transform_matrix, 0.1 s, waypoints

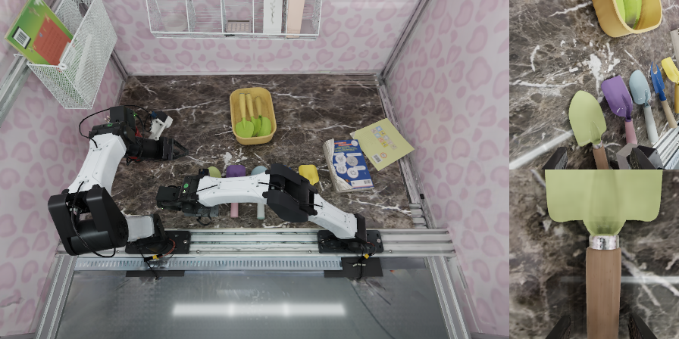R 110 157 26, 26 1 -97, -1 -100 -2, 44. L 249 231 150, 27 -65 -71, -26 -76 60, 46. Camera -185 -8 877, 46 0 -89, 0 -100 -1
right matrix: 0.966 -0.013 0.260 0.110 -0.017 -1.000 0.015 0.157 0.260 -0.019 -0.965 0.026; gripper: 0.044
left matrix: 0.924 -0.264 0.275 0.249 -0.024 -0.758 -0.651 0.231 0.381 0.596 -0.707 0.150; gripper: 0.046

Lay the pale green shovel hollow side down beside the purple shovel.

right matrix: 0.969 -0.007 0.248 0.106 -0.011 -1.000 0.013 0.146 0.248 -0.015 -0.969 0.086; gripper: 0.043
left matrix: 0.926 -0.259 0.275 0.249 -0.018 -0.757 -0.654 0.231 0.377 0.600 -0.705 0.149
